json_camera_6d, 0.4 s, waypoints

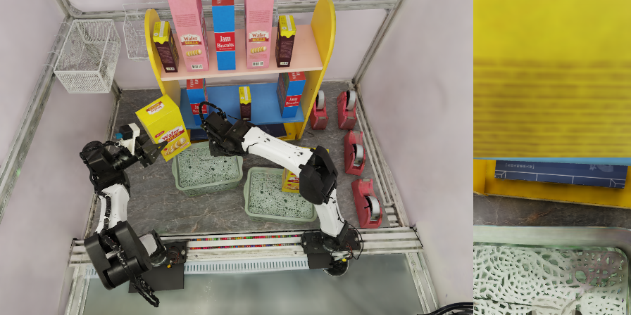R -61 -33 976, -25 10 96, 96 -9 26, 22. L -250 -63 847, 77 -56 31, 64 67 -37, 57. Camera 992, -2 -47 -88
{"right": {"position": [-0.061, -0.033, 0.976], "rotation": [-0.109, -0.991, 0.076, 0.963, -0.086, 0.255], "gripper": 0.022}, "left": {"position": [-0.250, -0.063, 0.847], "rotation": [-0.003, -0.484, -0.875, 0.637, 0.674, -0.375], "gripper": 0.057}}

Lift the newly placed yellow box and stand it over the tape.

{"right": {"position": [-0.060, -0.028, 1.001], "rotation": [-0.097, -0.994, 0.056, 0.972, -0.082, 0.221], "gripper": 0.017}, "left": {"position": [-0.250, -0.063, 0.847], "rotation": [-0.004, -0.489, -0.872, 0.639, 0.669, -0.378], "gripper": 0.046}}
